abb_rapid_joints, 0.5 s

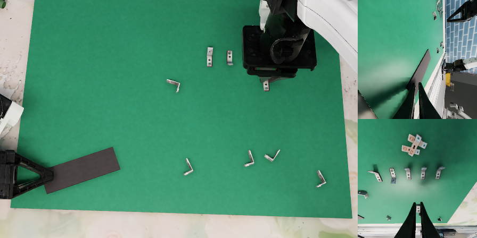R joints 16 115 87 -66 0 18, 345 -213 54, -7 -2 -100, -5 -100 2, 7. L joints -9 88 19 3 55 -15, 197 133 19, 8 -85 -52, -18 -53 83, 6. Camera 1 -3 854, 32 -8 -94, -4 -100 7
T_ROB_R: MoveAbsJ [15.6,114.8,87.1,-66.4,0.5,17.7], vmax, fine, tool0;
T_ROB_R: g_MoveTo 7.4;
T_ROB_L: MoveAbsJ [-8.8,88.1,19.1,3.0,55.4,-14.7], vmax, fine, tool0;
T_ROB_L: g_MoveTo 6.1;

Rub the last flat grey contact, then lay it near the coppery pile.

T_ROB_R: MoveAbsJ [3.1,120.4,94.5,-64.6,0.2,5.2], vmax, fine, tool0;
T_ROB_R: g_MoveTo 0.0;
T_ROB_L: MoveAbsJ [-9.2,88.3,19.0,2.2,54.7,-15.0], vmax, fine, tool0;
T_ROB_L: g_MoveTo 7.2;
